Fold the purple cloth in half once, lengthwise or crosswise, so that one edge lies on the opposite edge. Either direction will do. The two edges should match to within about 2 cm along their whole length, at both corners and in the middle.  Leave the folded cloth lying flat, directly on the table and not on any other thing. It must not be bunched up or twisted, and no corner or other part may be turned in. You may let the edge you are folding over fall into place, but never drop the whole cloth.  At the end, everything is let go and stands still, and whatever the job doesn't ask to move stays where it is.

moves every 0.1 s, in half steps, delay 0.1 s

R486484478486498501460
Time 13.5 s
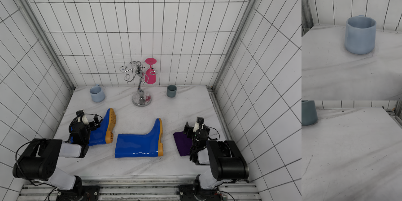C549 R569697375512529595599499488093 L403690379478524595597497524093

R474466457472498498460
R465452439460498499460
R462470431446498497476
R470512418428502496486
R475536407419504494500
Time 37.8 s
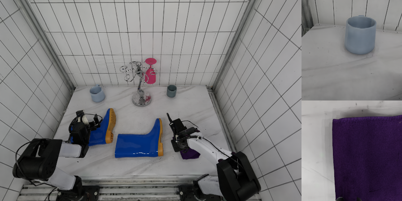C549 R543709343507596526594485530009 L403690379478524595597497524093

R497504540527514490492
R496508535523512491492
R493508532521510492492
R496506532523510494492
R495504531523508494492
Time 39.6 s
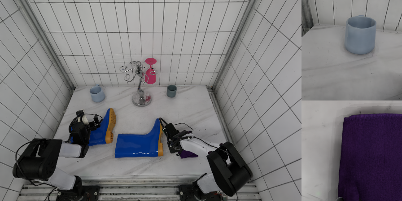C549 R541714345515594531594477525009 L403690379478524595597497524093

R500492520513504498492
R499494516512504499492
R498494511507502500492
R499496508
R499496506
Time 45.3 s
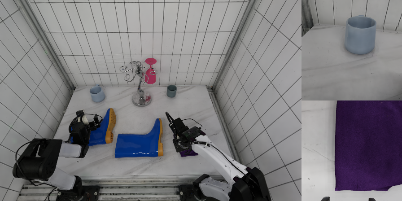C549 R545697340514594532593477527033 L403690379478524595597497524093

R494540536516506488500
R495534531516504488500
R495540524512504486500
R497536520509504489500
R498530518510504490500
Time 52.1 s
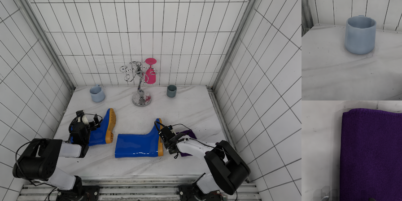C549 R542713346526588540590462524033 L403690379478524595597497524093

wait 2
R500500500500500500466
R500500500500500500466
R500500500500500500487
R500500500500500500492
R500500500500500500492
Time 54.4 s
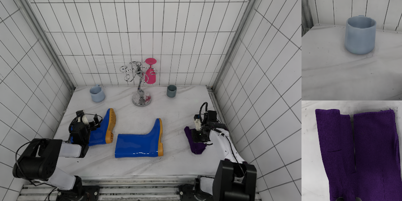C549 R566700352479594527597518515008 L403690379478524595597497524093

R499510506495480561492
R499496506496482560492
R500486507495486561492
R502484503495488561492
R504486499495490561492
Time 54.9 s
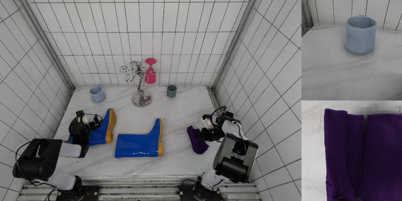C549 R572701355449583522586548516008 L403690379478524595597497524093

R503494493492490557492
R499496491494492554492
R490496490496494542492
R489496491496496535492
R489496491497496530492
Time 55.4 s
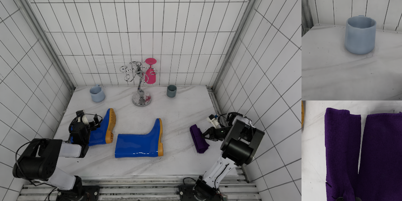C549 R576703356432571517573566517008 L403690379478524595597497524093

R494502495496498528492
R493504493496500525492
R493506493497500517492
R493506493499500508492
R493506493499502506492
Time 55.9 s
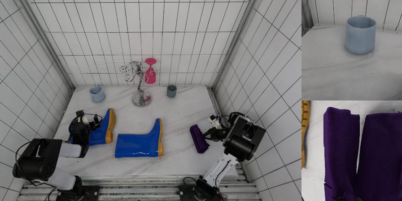C549 R578704356427567516569571518008 L403690379478524595597497524093

R493506493
R493504493497502507492
R490504490496502508492
R489502488496502508492
R489502488496502508492
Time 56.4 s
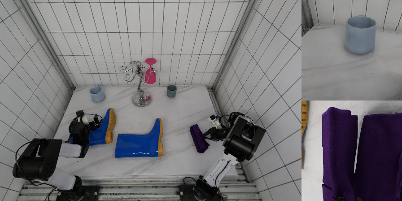C549 R578704357428567517569570519009 L403690379478524595597497524093

R489502488496502508492
R489502488496502508492
R489502488496502508492
R490502490496502508492
R494498495497502507492
R495498496
R495498496
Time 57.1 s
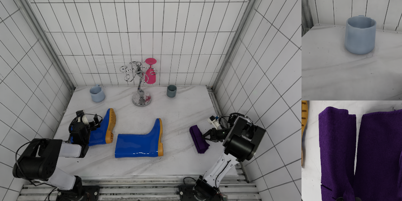C549 R577705356427567516569571517009 L403690379478524595597497524093

R495496496
R494496499
R494496499
R494496499
R494496499
R494496499
R496498498
R496498498
R498500497
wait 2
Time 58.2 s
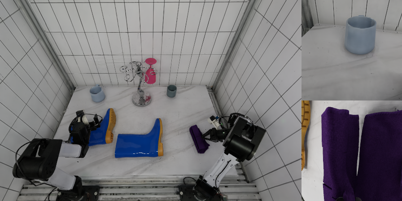C549 R577704356426566517568572517009 L403690379478524595597497524093

hold
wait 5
R512498503502498486514
R526494506506500474511
R536478509508500467508
R540460511511500460500
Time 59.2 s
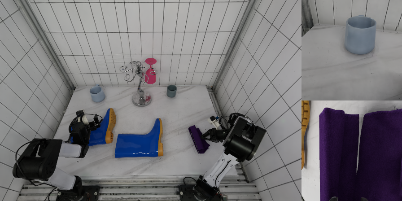C549 R578704356428567516569570517019 L403690379478524595597497524093

R537434503512500452500
R532414497515500445500
R519408486513500446500
R507412475509502454500
R498424470505502462500
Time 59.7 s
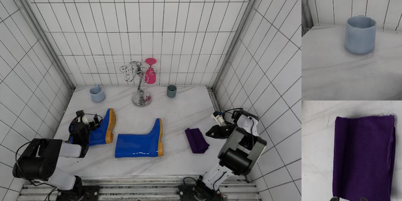C549 R581691354446581523584549523019 L403690379478524595597497524093

R495430466501504464500
R498452477500502473500
R505470489500502480500
R513486501499504486500
R515490507503504488500
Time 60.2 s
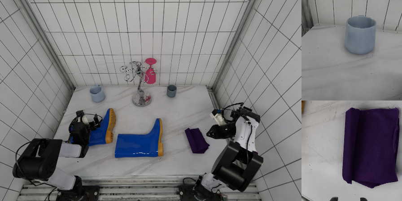C549 R579681348457587523589538524019 L403690379478524595597497524093

R514490509503504488500
R513490511505502489500
R513490511505502489500
R513488511506502488500
R513488511505502489500
R513490511505502489500
R513488511506502488500
R514490512506502488500
R514490512506502488500
R514490512506502488500
R514488512506502488500
R514488512506502488500
R513488511506502488500
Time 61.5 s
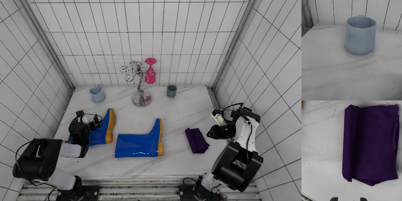C549 R579682348457588522590538523019 L403690379478524595597497524093

R511488512506502488500
R511488512507502490500
R511488512507500490500
R511488512507500490500
R511488512507500490500
R509488513507502490500
R511488512507502490500
R512488513507500490500
R498514518507500490510
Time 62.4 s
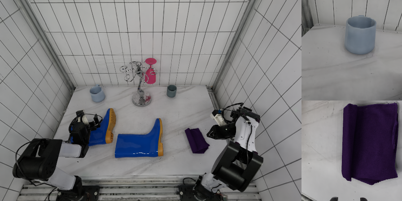C549 R579682348458588522590538522019 L403690379478524595597497524093

R485540523509500491510
R481552521507502493505
R479560522507504493500
R485554533510504490500
R486552535513504491500
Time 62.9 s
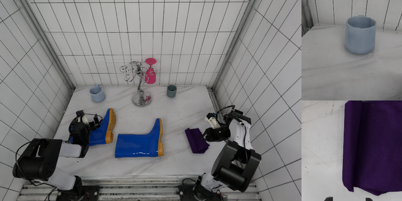C549 R574691348457588520589539522028 L403690379478524595597497524093

R496532532513504491500
R501528532511506492500
R499524530511504492500
R496528525510502493500
R495528521507502493500
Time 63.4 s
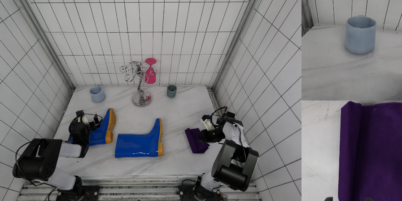C549 R570699350458588522590537523028 L403690379478524595597497524093

R498522521505502494500
R500522520505504494500
R501522519505504494500
R500522517504502495500
R500520517504502495500
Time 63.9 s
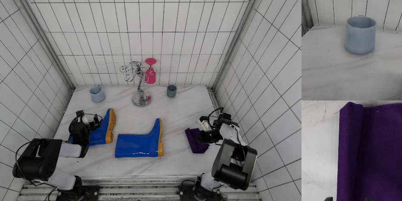C549 R568703351458588523590537523028 L403690379478524595597497524093

R503516518505502494500
R503512515505502494500
R505506514505502494500
R507504513505502494500
R505504511504502495500
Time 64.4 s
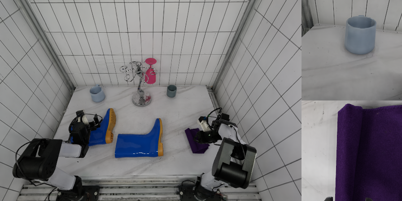C549 R568704352458588523590537523028 L403690379478524595597497524093

R505504511504502495500
R505504511504500495500
R505504511504500495500
R505504511504500495500
R505504511504502495500
R505504511504502495500
R504504509
R505504506
R504504505
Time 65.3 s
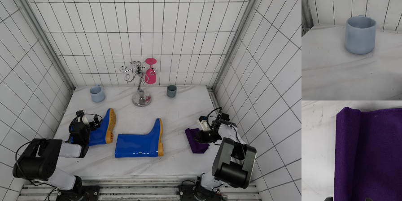C549 R568704353459588524590536523028 L403690379478524595597497524093

R504504505
R504504505
R504504505
R504504505
R504504505
R502502503
hold
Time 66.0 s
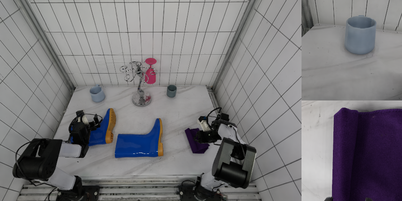C549 R568705353460588525591535522028 L403690379478524595597497524093

hold
hold
R498504501
R497510500
R497510500
R497512500
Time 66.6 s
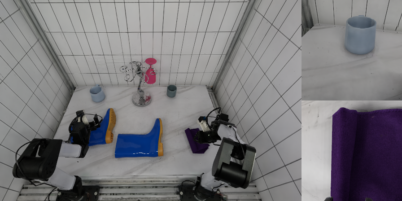C549 R568706353460588525591535522028 L403690379478524595597497524093

R497512502
R496514501
R496516501
R496516501
R495516504
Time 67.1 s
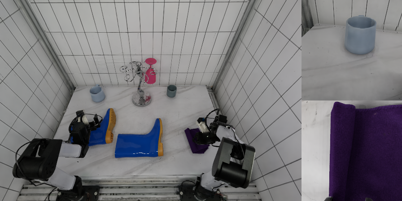C549 R567708353460588525591534523028 L403690379478524595597497524093

R496518501
R500500500
R500500500500500500500
hold
hold
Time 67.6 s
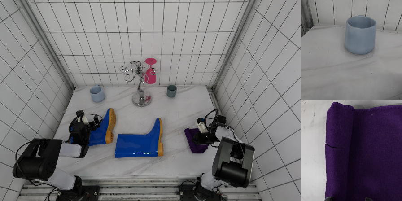C549 R567709353460588526591534523028 L403690379478524595597497524093

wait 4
R496496501
R490494500
R487498499
R486500498
R493500497
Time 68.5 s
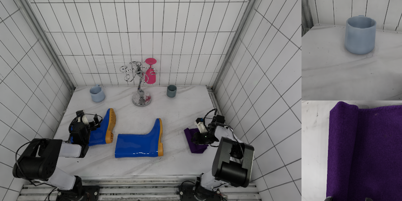C549 R565709353460588525591535523028 L403690379478524595597497524093

R496500498
hold
hold
hold
hold
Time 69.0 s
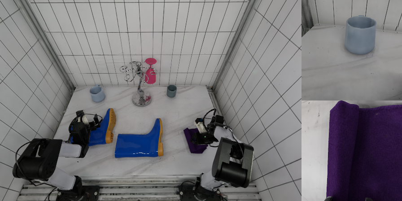C549 R565709353460588525591535523028 L403690379478524595597497524093

hold
hold
R500498500500500500471
R500500500498500501471
R500500500498500501487
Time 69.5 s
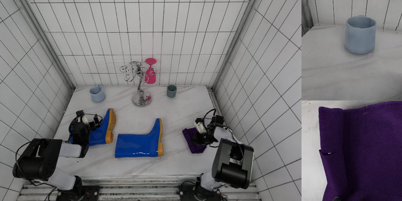C549 R564709353460588526591534522014 L403690379478524595597497524093

R502500499498500501487
R502500499498500501487
hold
hold
hold
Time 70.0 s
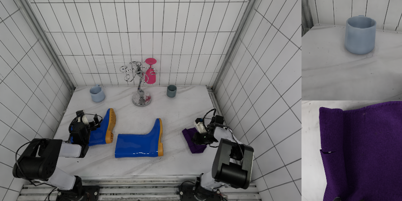C549 R564709353460588526591534522013 L403690379478524595597497524093

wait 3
R494488499501500492490
R492476499503498483490
R479466495506500474490
R471462494508502467490
R482474496508506474490
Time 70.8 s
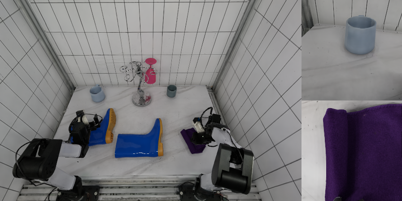C549 R561706352467591526593527526013 L403690379478524595597497524093

R498492497503510483490
R510506497499510491490
R510506500499508496490
R508504501500506497490
R506504501
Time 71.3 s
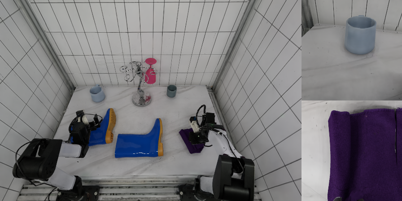C549 R559703351474593528595519526013 L403690379478524595597497524093

R504504502
R504504502
R504504502
R504504502
R504504502
R504502505
R502498506
R501498509
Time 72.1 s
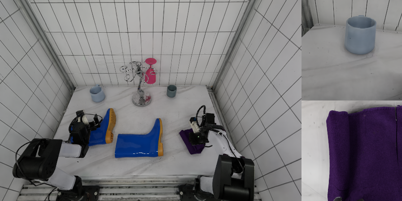C549 R560704350475593527595518525012 L403690379478524595597497524093

R501498509
R503498508
R503498508
R501498509
R500498507
R501498509
R503498508
R503498508
R501498509
R500498507
R500498507
R494486505507502490490
R485476503508502480490
R482474503509500479490
R485476503509502481490
R495482504507506483490
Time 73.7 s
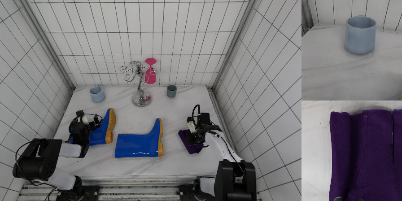C549 R557702350482594528596511527012 L403690379478524595597497524093

R492482503508506484490
R491480504508506484490
R496482505507506490490
R500486507507506493490
R504488509506504495490
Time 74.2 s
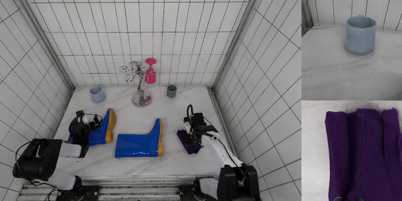C549 R554701349489595529597503526012 L403690379478524595597497524093

R503486510506502498490
R500486510506502498490
R500486510507502500490
R500486510507500500490
R498486511507500500490
